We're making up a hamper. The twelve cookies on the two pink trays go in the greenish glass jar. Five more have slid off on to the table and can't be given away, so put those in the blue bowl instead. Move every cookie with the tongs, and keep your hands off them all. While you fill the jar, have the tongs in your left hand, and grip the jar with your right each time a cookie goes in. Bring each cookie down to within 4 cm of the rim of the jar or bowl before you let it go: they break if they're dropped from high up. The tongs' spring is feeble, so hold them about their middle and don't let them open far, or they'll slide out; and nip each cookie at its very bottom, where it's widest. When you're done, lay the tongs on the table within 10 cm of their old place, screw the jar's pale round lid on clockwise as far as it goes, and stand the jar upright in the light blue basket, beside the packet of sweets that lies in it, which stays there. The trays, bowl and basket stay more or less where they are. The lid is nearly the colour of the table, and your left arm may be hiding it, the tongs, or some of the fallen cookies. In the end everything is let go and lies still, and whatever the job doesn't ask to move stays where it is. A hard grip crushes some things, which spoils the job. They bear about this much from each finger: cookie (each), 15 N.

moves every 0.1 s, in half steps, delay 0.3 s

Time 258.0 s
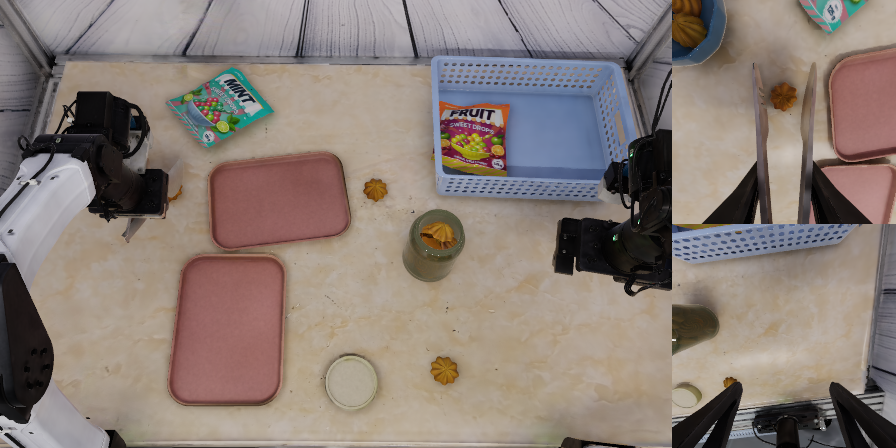C565 R586674317503599515598500481086 L428696348501597525600499501040

L502498489
L502498489
L501498487
L501498487
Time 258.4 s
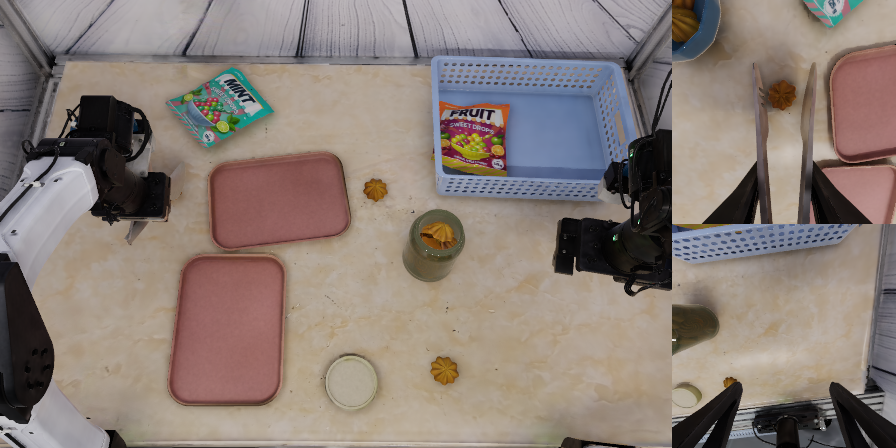C565 R586674317503599515598500481086 L428698347501597525600499501040

L501496487
L500494493
L498494497
L499500498
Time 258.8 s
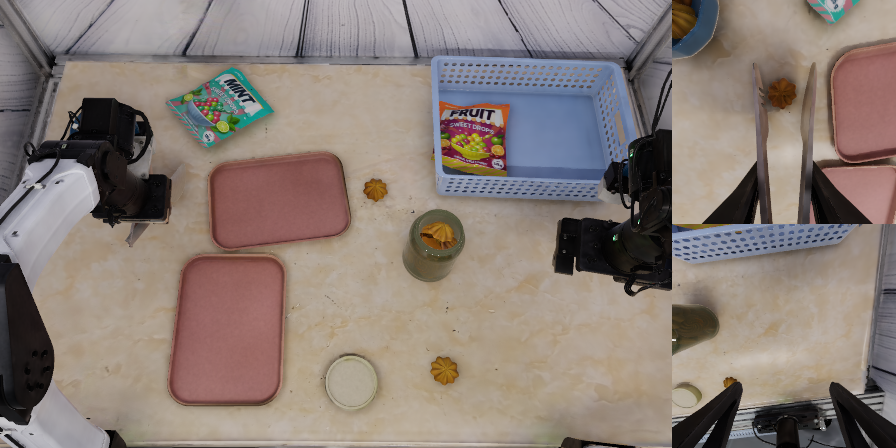C565 R586674317503599515598500481086 L429698347500597525600500501040

hold
hold
hold
hold
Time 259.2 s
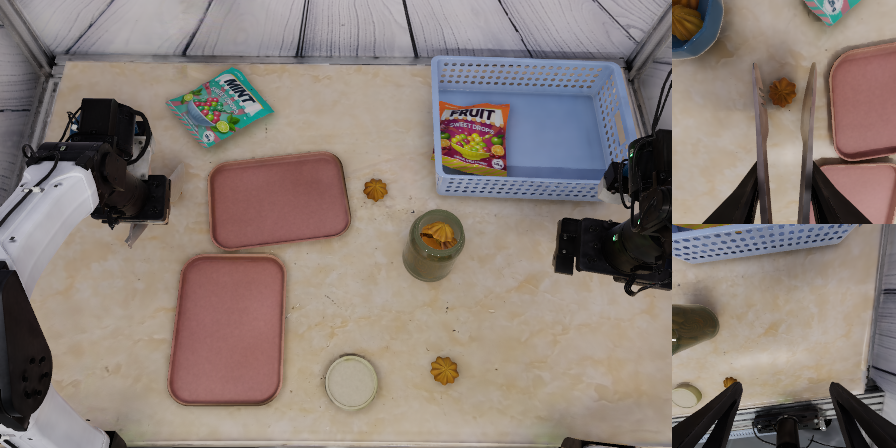C565 R586674317503599515598500481086 L429697346499597526600501501040

hold
L500508507
L499512513
L499514516
L497520514
L499526513
L498528511
L498532508
L498536504
L498536501
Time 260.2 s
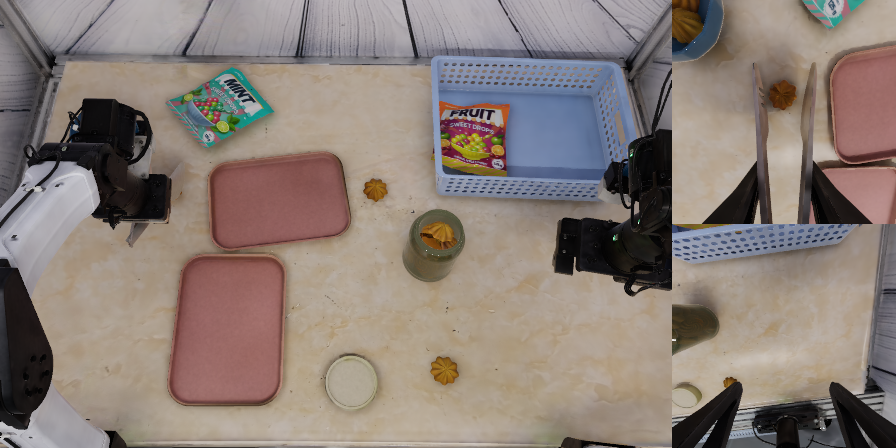C565 R586674317503599515598500481086 L429698347499596527600501501040

L498532501
L498526501
L498522501
L498522501
